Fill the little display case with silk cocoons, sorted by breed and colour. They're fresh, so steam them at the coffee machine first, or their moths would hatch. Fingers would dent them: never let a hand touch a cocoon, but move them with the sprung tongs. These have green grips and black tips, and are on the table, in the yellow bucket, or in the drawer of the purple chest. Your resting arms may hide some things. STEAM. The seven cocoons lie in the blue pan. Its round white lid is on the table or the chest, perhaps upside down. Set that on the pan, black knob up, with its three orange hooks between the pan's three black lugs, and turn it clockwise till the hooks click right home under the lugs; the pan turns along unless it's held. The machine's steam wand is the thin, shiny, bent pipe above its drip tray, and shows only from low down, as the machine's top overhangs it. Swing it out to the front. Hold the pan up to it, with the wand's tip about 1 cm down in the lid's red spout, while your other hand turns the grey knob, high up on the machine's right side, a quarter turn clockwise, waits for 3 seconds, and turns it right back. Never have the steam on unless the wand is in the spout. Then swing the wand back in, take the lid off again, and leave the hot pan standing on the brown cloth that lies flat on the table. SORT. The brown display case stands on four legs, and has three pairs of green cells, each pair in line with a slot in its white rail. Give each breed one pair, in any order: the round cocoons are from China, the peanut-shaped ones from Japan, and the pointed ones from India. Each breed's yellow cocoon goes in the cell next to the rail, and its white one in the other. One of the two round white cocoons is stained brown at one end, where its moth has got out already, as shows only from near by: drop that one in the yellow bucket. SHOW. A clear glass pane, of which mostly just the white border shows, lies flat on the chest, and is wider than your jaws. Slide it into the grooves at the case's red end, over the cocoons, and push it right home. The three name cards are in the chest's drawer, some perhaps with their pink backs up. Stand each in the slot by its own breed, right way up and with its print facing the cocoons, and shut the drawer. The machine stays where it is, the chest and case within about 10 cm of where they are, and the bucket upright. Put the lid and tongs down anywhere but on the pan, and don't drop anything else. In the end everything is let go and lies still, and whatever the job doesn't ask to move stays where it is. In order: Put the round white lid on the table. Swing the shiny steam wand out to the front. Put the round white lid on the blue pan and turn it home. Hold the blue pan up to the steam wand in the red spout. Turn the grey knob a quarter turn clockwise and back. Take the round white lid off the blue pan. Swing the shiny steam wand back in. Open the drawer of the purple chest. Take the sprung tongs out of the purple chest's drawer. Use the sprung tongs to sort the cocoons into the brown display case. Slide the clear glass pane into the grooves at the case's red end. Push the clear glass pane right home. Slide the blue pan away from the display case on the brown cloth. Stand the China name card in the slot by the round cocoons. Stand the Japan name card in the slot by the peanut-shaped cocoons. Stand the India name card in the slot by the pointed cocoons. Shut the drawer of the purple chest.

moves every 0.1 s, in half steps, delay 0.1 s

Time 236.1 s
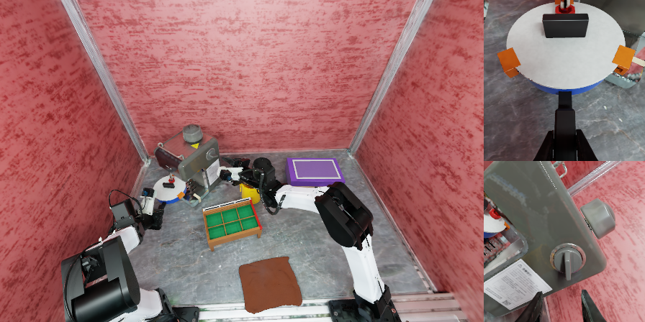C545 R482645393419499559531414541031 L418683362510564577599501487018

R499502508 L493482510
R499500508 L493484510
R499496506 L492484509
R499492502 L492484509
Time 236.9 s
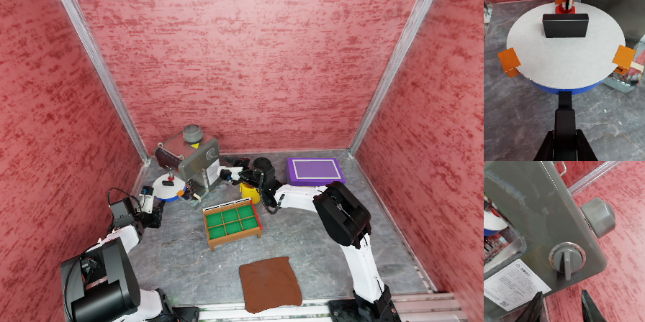C545 R482646394419498559531414540031 L418681363509563577599502487018

hold
R492502509
R482504516498500499500
R475506524
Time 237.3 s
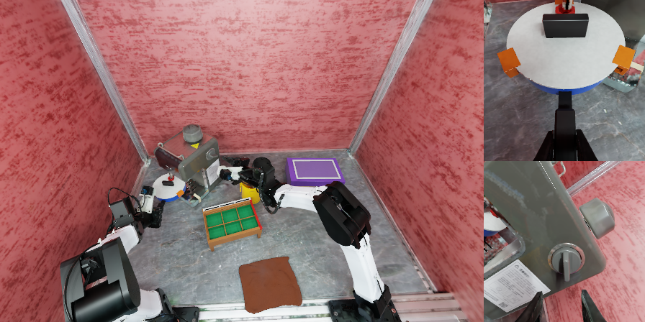C545 R481644395419496559532414539031 L418681363509563577599501487018

R472514525494500498500
R480522515492500494500
R481526514492500494500
R482526512490500493500
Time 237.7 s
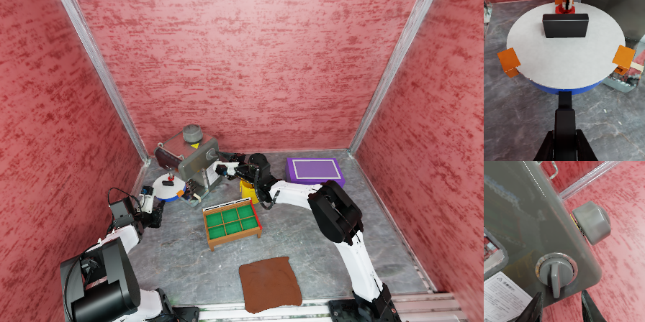C545 R478643399419495559533414538031 L418681363509563577599501487018

R479522513491500496500
R484524506491500496500
R485522504493500497500
R484520506493500497500
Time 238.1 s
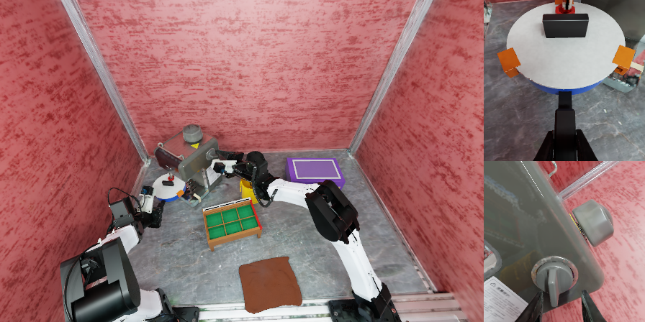C545 R476643401419495559533414538031 L418681363509563577599501487018

R482516507494500498500
R482516507494500498500
R486520503493500497500
R490522502491500496500
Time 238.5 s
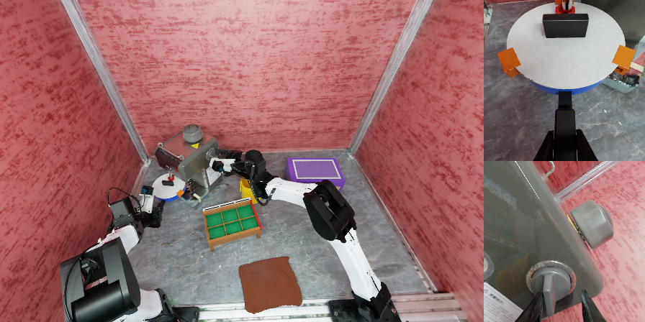C545 R474642403419494558534414538031 L418680363509563578599502487018

R494522499491500496500
R494520499493500497500
R493522497493500497500
R493520497493500497500
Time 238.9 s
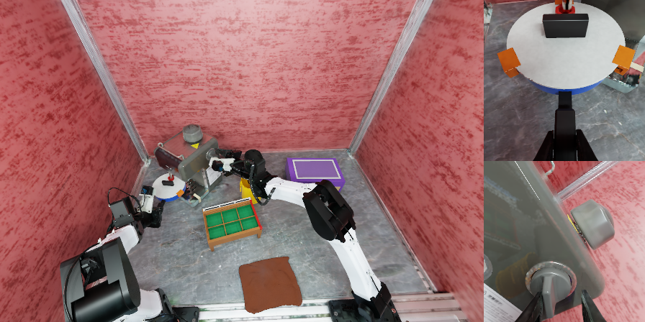C545 R474643403419495558533414538031 L418680363509563578599502487018

R494520498493500497500
R496512498
R496506498
R497500497
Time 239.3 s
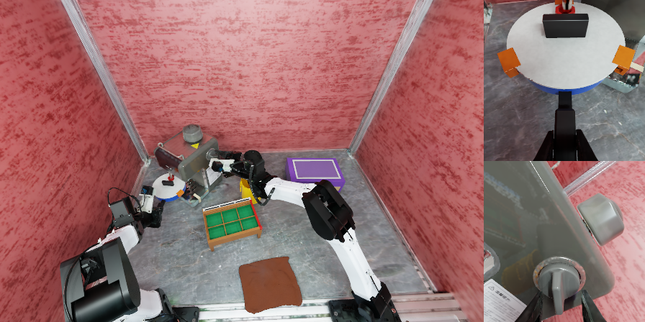C545 R474645403419498559532415541031 L418680363509563578599502487018

R497498497
R497498497
hold
hold
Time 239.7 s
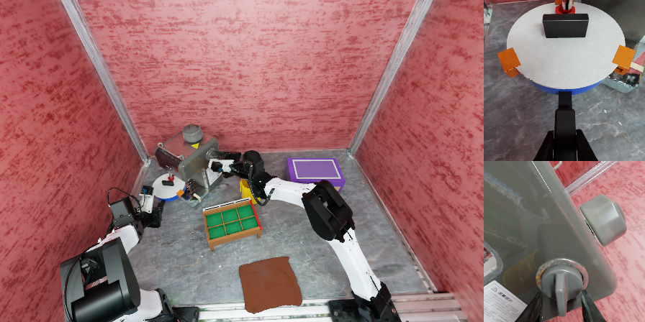C545 R473645403419498558532415541031 L418680363509563578599502487018

hold
hold
R502498501502500501468
R502498501502500501468
R502498501502500501489
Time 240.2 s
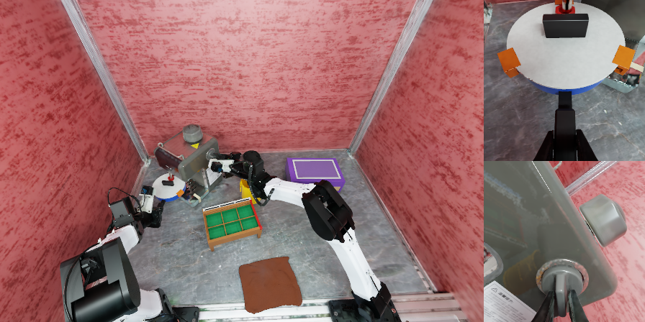C545 R473645403419498559532415541007 L418680363509563578599502487018

R502498501502500501493
R502496501502500501493
R502498501502500501493
R502498501470500524493
R502498501436498547493
R502496501413498565493
